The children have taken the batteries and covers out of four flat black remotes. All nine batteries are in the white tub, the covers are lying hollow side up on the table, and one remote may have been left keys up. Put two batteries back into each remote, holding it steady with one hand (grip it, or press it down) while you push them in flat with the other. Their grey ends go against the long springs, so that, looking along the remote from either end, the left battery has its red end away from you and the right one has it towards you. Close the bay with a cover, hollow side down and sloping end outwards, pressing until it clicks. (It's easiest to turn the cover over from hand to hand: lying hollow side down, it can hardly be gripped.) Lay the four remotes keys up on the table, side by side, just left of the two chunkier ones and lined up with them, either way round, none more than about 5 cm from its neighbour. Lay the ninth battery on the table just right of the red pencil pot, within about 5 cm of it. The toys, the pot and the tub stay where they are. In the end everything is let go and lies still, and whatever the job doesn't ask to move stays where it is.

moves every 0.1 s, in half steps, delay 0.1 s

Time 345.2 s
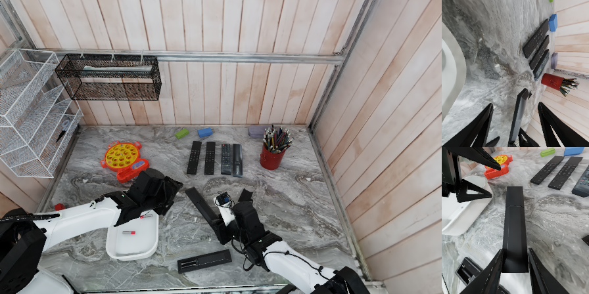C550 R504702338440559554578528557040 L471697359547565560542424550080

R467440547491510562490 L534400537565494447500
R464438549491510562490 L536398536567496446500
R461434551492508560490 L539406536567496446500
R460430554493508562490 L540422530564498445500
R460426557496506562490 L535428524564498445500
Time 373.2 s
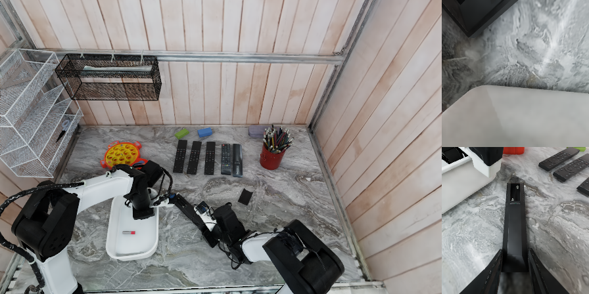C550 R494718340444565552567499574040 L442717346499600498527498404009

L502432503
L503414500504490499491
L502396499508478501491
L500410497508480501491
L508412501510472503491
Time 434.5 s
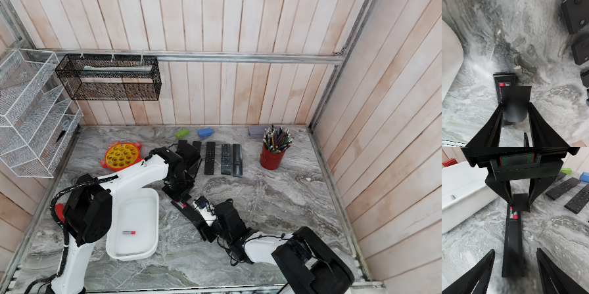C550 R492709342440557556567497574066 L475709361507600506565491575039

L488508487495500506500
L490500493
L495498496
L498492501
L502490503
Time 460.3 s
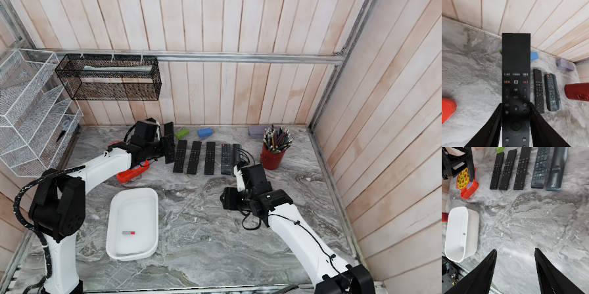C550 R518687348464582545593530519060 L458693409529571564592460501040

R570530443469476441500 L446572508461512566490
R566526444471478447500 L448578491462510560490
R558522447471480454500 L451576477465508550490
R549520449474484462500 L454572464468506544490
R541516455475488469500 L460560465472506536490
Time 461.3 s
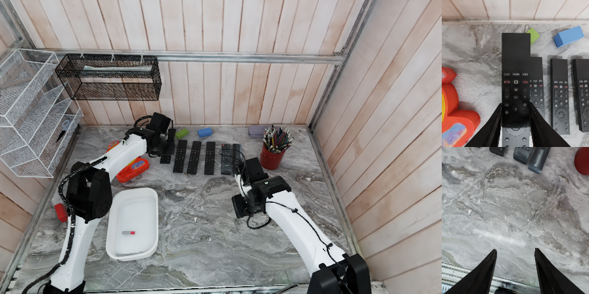C550 R530690342490595530595500532060 L453706414509586551600492496040

R510506473486500495500 L477542475486498515490
R509506476488500497500 L477542475487498512490
R509506481490500497500 L477538475487498512490
R505504486493500498500 L477534475487498512490
R500502493 L478530477487498512490
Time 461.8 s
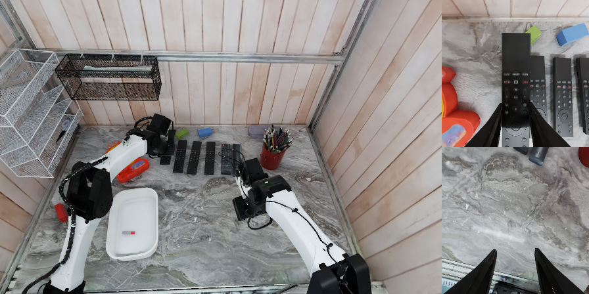C550 R531690339492596525595499533060 L453707414508586550600492497040

L478530477487498512490
L478530477487498512490
L479528475488498511490
L483524477490500510490
L489516481492500506490
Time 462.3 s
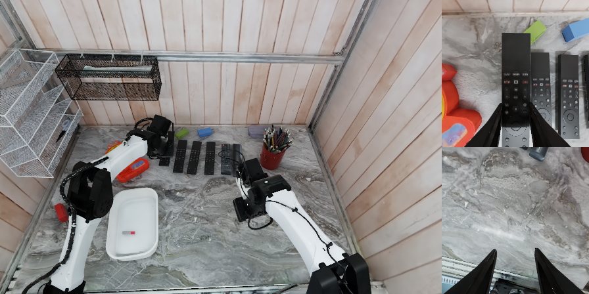C550 R532690338493597524595499533060 L451710413505587548600495497040

L493504490
L499496498
L500494500
L501494502
L501494502
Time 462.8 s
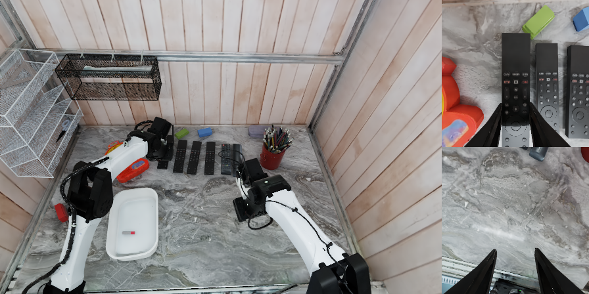C550 R532690338493597524595499533060 L450711411503589545600498497040

L501494502
L501494502
L501494502
L501494502
L503494500
L501494502
L501494502
L501494502
L503494500
L501494502
L501494502
L501496502
L503506500498498501490
L502516499496498501490
L502522499494496502490
L499524498492496503490
L499530498492496503490
L497536500492496503490
L496542498492496503490
L496542498492496503490
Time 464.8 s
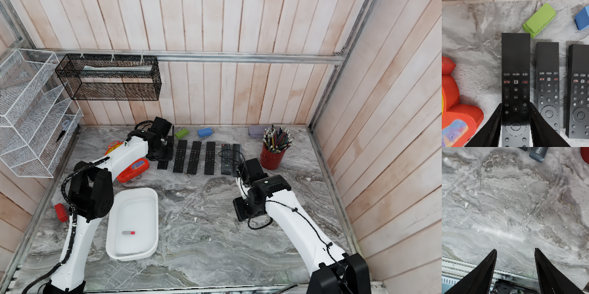C550 R532690339493597525595499533060 L450712411503590544600498497040

L496538498492496503490
L496534498492496503490
L496532498494496502490
L497528500494496502490
L497524500495496504490
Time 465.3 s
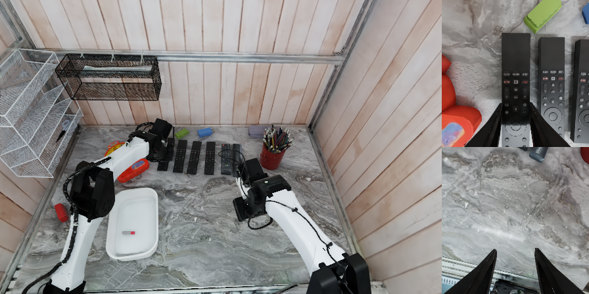C550 R532690339493597525595499532060 L450714410502590543600499497040

L497524500495496504490
L496524501495496504490
L497522500
L497514500
hold
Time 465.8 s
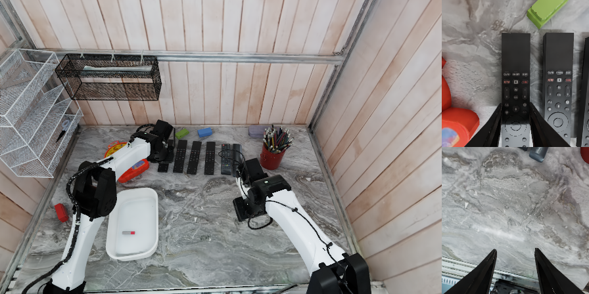C550 R532690339493597525595499532060 L450717411501591541600500499040

hold
hold
hold
hold
hold
L500500500502500499514
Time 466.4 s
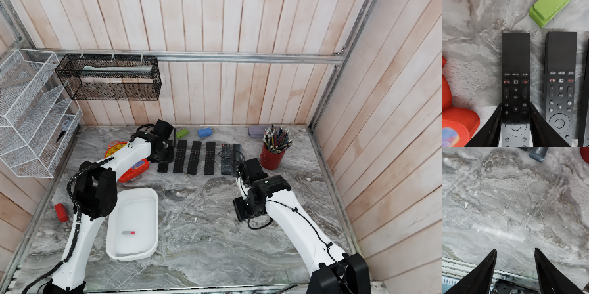C550 R532690339493597525595499532060 L449717411500591541600500499040

L502500499502500499514
L502502499500500500511
hold
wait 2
R470500497500490503500 L500484490
R441502494498478504500 L500466483
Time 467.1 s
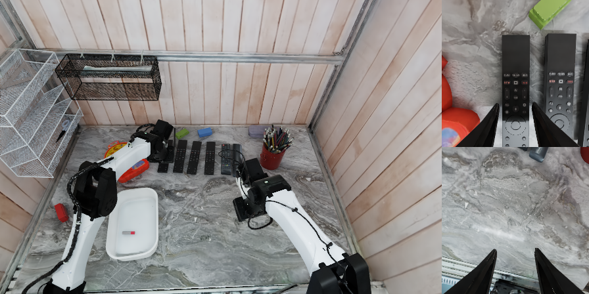C550 R531690339493597525595499533060 L449717411500591541600500500052

R412500492498470507500 L499448476
R433498497499476506500 L499448476
R430496497500476510500 L499438478
R426496495500474510500 L497434480
R408498493500468510500 L495434476
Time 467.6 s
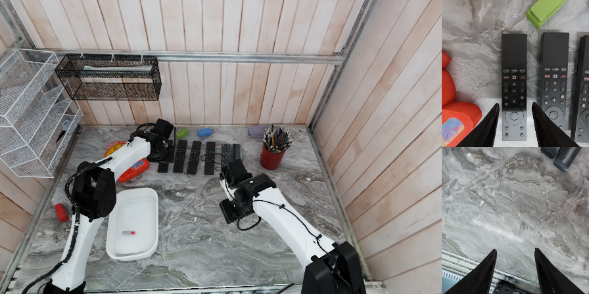C550 R519691338488597522588501547060 L450714409500591540600500499052

R425498493500474510500 L496444481
R428498493500472510500 L497448482
R422496493501470512500 L497454482
R405496493501464512500 L497454482
R424496491500470510500 L497454485
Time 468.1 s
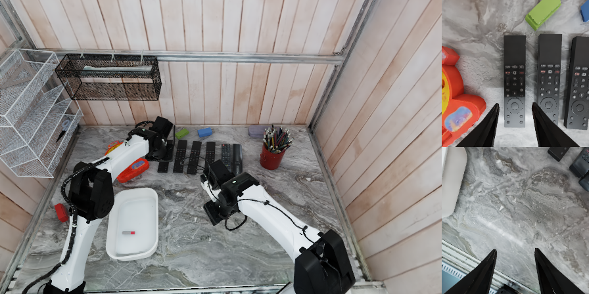C550 R503691337480596520579504561060 L450710407500592540600501499052

R425496493501470512500 L496454488
R422496493503470510500 L496456488
R404496491504464512500 L496458488
R422496488503470510500 L496458488
R424496489502470513467 L483442480503506498500
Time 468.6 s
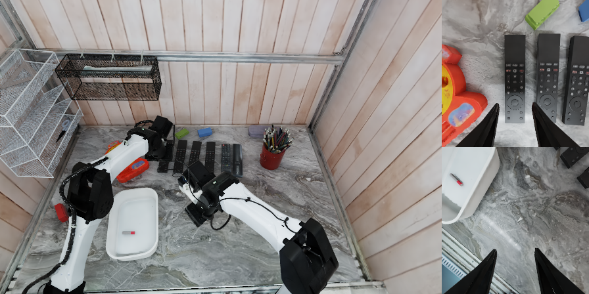C550 R490691336474595517569506573060 L450709406499592539600501499052

R421494491504468512467 L470424473505512496500
R404494491505462514482 L460414465508518497500
R423496490504468512500 L473422480508516494500
R423496487504470512500 L462432486509518496500
R422494488505468514500 L454444484508522494500
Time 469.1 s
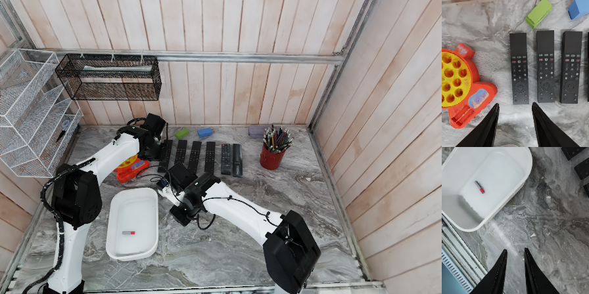C550 R477692335467593514556507583027 L446700401502591541600501494052

R400492489506462515500 L444450472506528495500
R421496487505468514500 L460450482508522494500
R423496487505470514500 L463438487512524493500
R421494487505468514500 L465438486512528493500
R401490486507464517500 L455442473511530494500
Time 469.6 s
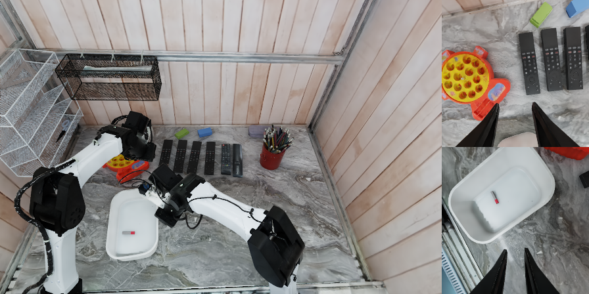C550 R464692334460591512542507591027 L436695397506591542599501484052

R421494487505470514500 L463448483511524494500
R424496481505468514500 L463446483512524496500
R422494485508468514500 L466446481511528494500
R411492486509466516500 L461450474511528494500
R424494484506470515500 L463452477511524494500
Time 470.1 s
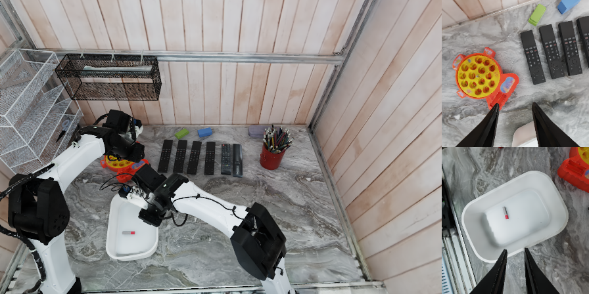C550 R447692334453588509525504597027 L426688393513589543596500471052

R435500483505472514500 L481462484509520496500
R447504485506474511500 L500470490506516495500
R449504488507476512500 L508480494504512495500
R451504487506478511500 L507482492504508495500
R458502486504480512500 L505482494504508495500
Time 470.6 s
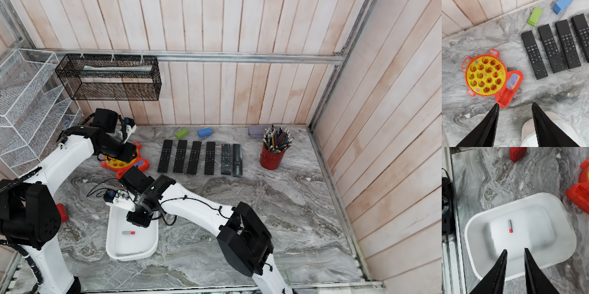C550 R439693333449586507515501599027 L423686392515588545594501467052

R460498490504482512500 L505482494504506495500
R463498487503482510500 L504482495504506495500
R463498487503482510500 L499484496
R463498487503482510500 L498492497
R469500485502484509500
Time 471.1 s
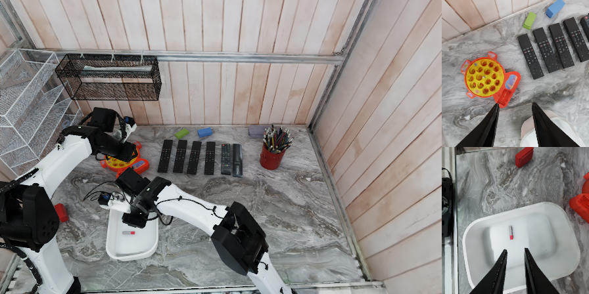C550 R435695333446584505509499600027 L424683391518587546593500463052

R475498486502488509500 L499506498
R478496487500490507500 L498504501
R481494487500490507500
R483496487499490506500
R484496489499490506500
